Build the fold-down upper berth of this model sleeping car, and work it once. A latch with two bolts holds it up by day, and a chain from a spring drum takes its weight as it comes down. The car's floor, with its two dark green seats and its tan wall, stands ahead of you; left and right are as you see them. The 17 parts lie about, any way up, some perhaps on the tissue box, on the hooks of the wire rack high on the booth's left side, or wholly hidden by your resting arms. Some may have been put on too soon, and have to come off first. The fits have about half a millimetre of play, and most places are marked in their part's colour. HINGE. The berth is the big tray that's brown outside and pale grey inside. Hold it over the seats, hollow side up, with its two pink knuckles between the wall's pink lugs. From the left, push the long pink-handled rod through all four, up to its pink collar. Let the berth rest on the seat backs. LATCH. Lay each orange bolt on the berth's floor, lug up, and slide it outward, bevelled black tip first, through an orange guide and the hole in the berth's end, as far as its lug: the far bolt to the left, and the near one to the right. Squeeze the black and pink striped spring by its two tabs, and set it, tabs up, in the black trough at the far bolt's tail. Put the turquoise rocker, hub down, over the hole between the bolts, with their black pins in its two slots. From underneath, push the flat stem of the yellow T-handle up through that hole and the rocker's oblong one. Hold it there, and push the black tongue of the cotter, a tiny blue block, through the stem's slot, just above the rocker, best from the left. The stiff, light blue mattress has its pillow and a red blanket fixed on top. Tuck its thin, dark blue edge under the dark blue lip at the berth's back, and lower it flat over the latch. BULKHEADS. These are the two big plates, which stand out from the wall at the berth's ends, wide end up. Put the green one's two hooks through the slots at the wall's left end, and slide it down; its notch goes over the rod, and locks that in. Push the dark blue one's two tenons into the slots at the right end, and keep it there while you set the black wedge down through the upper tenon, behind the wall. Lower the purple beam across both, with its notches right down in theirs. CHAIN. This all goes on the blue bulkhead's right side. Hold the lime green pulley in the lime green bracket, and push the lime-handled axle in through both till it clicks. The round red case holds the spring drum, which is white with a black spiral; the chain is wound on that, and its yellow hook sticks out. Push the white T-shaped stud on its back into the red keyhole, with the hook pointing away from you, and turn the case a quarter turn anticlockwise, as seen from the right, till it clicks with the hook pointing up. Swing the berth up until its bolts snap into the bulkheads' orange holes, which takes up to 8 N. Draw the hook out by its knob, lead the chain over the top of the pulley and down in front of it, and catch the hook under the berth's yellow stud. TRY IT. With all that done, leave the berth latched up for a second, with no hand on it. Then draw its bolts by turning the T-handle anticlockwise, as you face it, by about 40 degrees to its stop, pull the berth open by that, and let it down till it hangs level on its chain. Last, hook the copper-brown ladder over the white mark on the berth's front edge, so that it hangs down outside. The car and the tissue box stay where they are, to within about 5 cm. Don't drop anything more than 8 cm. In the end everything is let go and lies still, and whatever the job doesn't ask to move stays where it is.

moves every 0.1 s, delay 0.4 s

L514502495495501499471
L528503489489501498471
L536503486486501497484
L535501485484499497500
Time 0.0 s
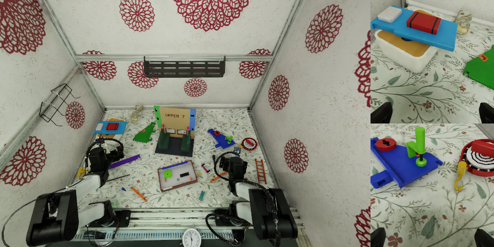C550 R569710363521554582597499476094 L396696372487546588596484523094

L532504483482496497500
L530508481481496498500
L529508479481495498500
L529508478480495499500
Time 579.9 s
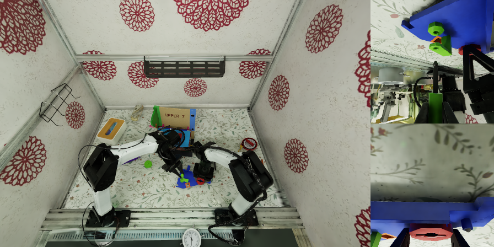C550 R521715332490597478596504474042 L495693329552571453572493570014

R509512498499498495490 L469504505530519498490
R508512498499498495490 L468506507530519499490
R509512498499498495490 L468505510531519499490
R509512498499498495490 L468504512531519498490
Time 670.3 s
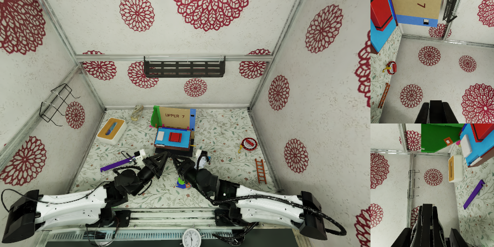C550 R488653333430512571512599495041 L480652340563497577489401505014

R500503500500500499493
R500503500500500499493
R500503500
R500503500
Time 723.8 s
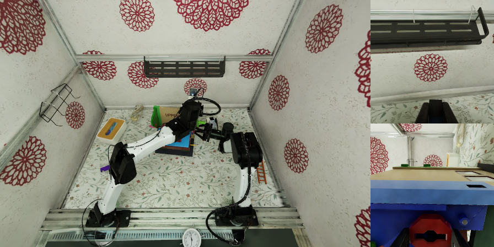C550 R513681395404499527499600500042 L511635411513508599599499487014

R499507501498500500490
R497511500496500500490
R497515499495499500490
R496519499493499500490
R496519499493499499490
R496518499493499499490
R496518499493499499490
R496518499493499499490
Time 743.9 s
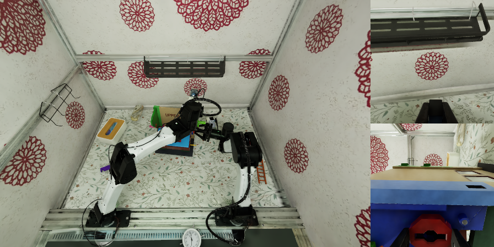C550 R513681395404499526499600500042 L511636411512509599599501487013

L501506500
L501506500
L501506500
L502506500
L502506500
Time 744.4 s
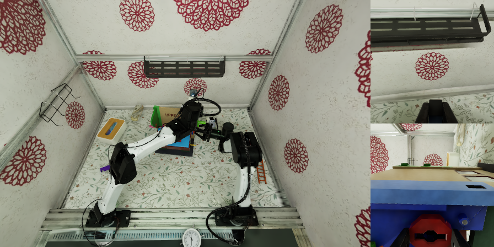C550 R513681395404499526499600500042 L511636411512509599599500488014

L502506500
L502506500
L502506500
L501501500
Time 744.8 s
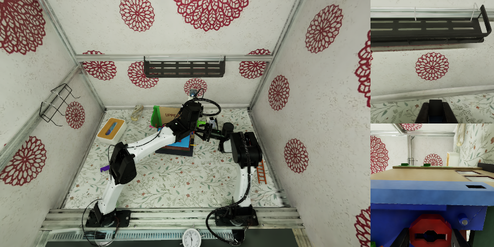C550 R513681395404499526499600500042 L511636411512509599599499488014

L500495500500500500490
L499494500499500498490
L497493500499501496490
L496493500499501493490
L495493501499501491490
L494493501499501489490
L494494501499501488490
L494494501499502488490
L494493501500502488490
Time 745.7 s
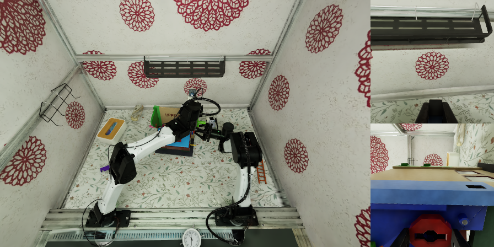C550 R513681395404499526499600500042 L510636411511510599599497489013

L496493500500503490490
L498493500500502493490
L500493500501502495490
L500493500501502496490
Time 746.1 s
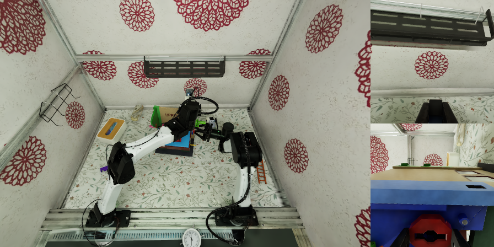C550 R513681395404499526499600500042 L508636412511510599599489490013

L500493500501502496490
L500493500500502497490
L500494500500502497490
L501493500501502497490
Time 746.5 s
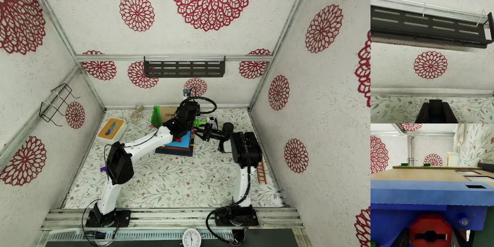C550 R513681395404499526499600500042 L508637412512510599598484490014

L501492500501502496490
L501492500501503496490
L501493500501503497490
L501493500501502497490
L501493499501502497490
L501494499501502497490
L501494499501502498490
L501494499
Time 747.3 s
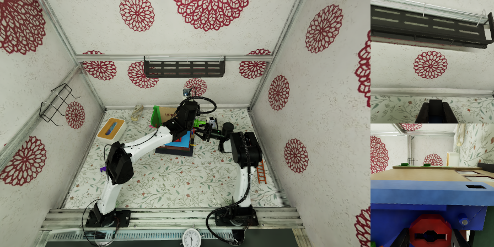C550 R513681395404499526499600500042 L507637412512510599598484490014

L501494499
L501494499
L501494499
L501494499
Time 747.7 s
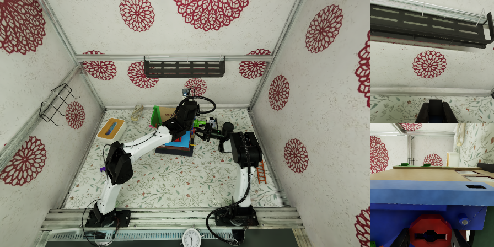C550 R513681395404499526499600500042 L507637412513511599598483489014

L501494499
L501494499
L501494499
L500494499
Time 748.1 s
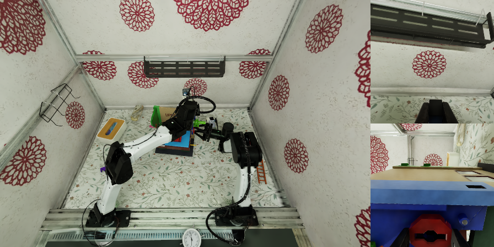C550 R513681395404499526499600500042 L507637412514511598598483488014

L500496499
L500498500
L499498500
L499498500
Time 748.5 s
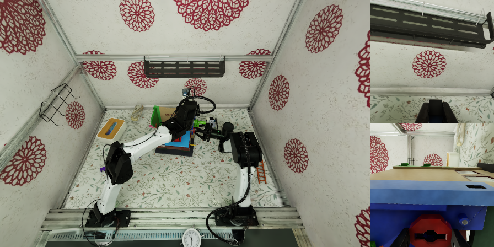C550 R513681395404499526499600500042 L507637412514511598598483488014

L499498499
L499498499
L499498500
L498498500
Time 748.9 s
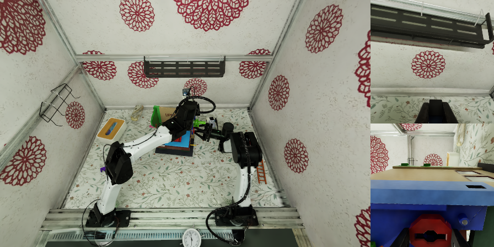C550 R513681395404499526499600500042 L508637412514511598598483488014

L498498500
L499498500
L499498500
L499498500
L499498500
L499498500
L499498500
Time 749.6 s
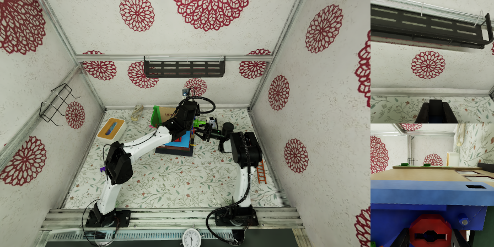C550 R513681395404499526499600500042 L508637412514510598598482488014

L499498500
L499498500
L499498500
L499498500
L499498500
L499498500
L499498500
L499498500
L499498500
L499498500
hold
hold
L499499500
L499500500
hold
hold
hold
hold
L500501500
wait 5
L500502500
L500503500
L500503500
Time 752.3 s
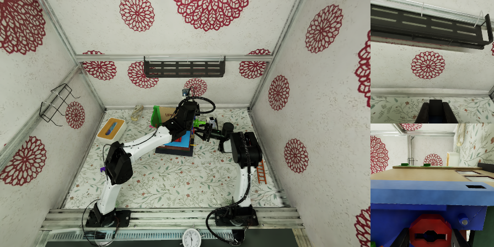C550 R513681395404499526499600500042 L508637412514510598598482488014

L500503500
L500503500
L500503500
L500503500
L500503500
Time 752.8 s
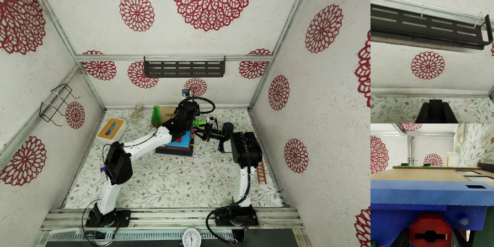C550 R513681395404499526499600500042 L508637412514509599597481488014

L500503500
L500503500
L500502500
L500502500
L500503500
L500502500
L500502500
L500502500
L500502500
L500502500
L500502500
L501502500
L500502500
L500502500
L500502500
L500502500
L500502500
L500502500
L500502500
L500503500
L500503501
L501503500
L501503500
L500503500
L500503501
L500503501
L500503500
L500503500
L501503500
L500503500
L500503501
L500503501
L501503500
L501503500
L500503500
L500503501
L500503501
L500503500499500502490
L500503500
L500502500
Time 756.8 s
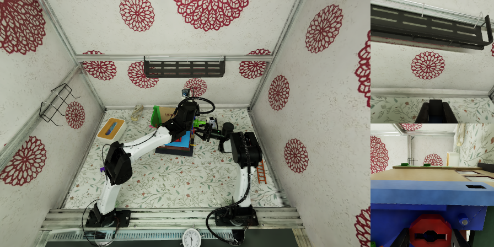C550 R513681395404499526499600500042 L507637412514509599597481488013

L500501501500500503490
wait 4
L500502500
L500503500
L500504500
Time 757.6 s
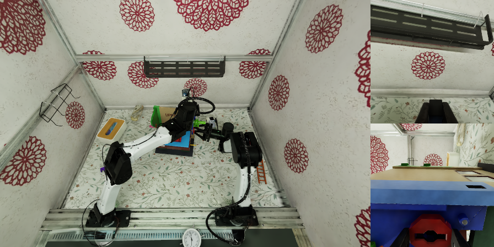C550 R513681395404499526499600500042 L507637412514509599598482487013

L500504500
L500505500
L500506500
L500506501
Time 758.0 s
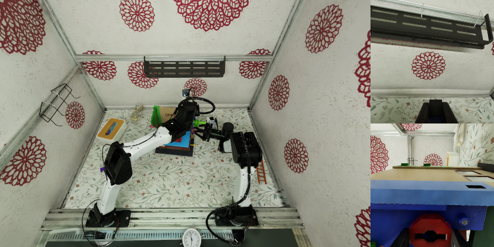C550 R513681395404499526499600500042 L507637412514509599598483487013

L500506501
L500506500
L500506500
L500506500
L500506500
L500506500
L500506500
L500505501
L499504501
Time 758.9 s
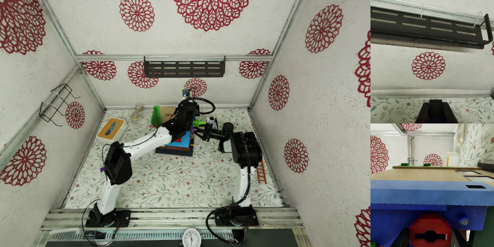C550 R513681395404499526499600500042 L507637412514509599598484487013

L499503500500500501490
L499502500
L499501500500500502490
L499500500
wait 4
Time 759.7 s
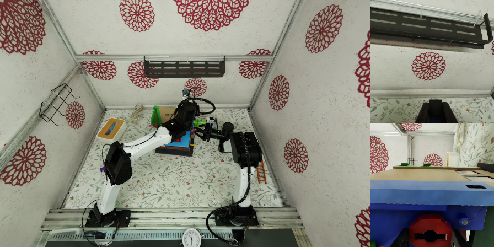C550 R513681395404499526499600500042 L508637412514509599598485487013

hold
L498500500
L498500500499500502490
L498499500
L497499500
L497498500
L497498500500500502490
L497498500
L496495501
L496494501
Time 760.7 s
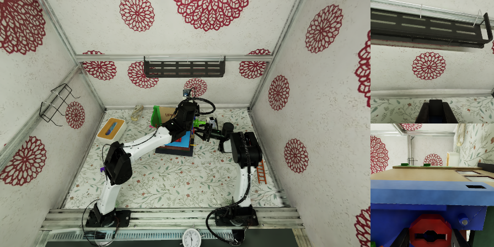C550 R513681395404499526499600500042 L508637412515509599598486487013

L495494501
L496494501
L496494501
L496495501
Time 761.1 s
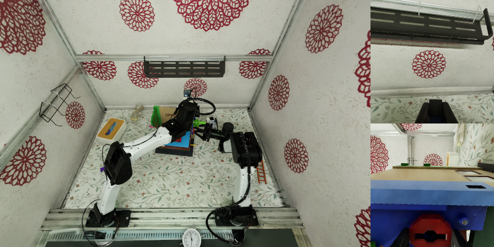C550 R513681395404499526499600500042 L508638412515510598598488486013

L496495501
L496495500
L496496501
L496496501
L496496500
L496496500
L496496500
L498496500500499501490
L500496500500499502490
L502496500501499503490
L503495500501499504490
L505495499501499504490
L506495499501498505490
L506497499502498506490
L507498499502498506490
